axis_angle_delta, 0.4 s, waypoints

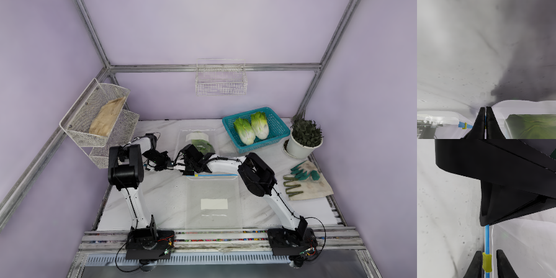R 345 203 38, 31 62 -72, 92 0 40, 16. L 347 256 29, -1 -49 -87, 100 0 -1, 1. Camera -162 52 874, 65 0 -76, -1 -100 -1

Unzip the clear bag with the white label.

right position: -0.2 0.2 0.1; rotation: 0.74 -0.67 0.06 0.7; gripper: 2.6
left position: 0.0 0.0 0.0; gripper: 0.0
